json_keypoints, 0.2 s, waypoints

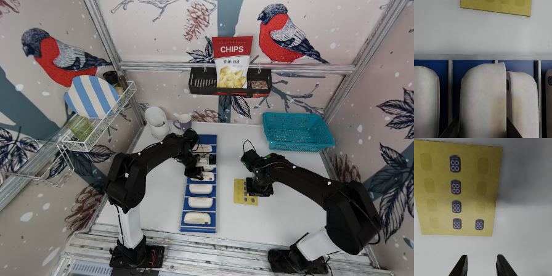R 231 -177 78, 4 -4 -100, -5 -100 3, 27. L 318 70 88, -9 -44 -90, -100 2 9, 38. Camera -102 9 802, 68 4 -73, 3 -100 -3
{"right": {"points": [225.7, -172.9, 197.9, 232.1, -154.0, 77.3, 229.9, -200.5, 78.9]}, "left": {"points": [329.0, 122.2, 195.7, 289.0, 70.6, 90.9, 347.1, 69.4, 85.6]}}

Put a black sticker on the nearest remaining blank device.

{"right": {"points": [230.8, -173.9, 165.0, 232.3, -151.5, 45.0, 227.6, -196.9, 45.1]}, "left": {"points": [331.6, 123.1, 195.8, 305.8, 73.2, 87.3, 351.8, 72.4, 86.4]}}
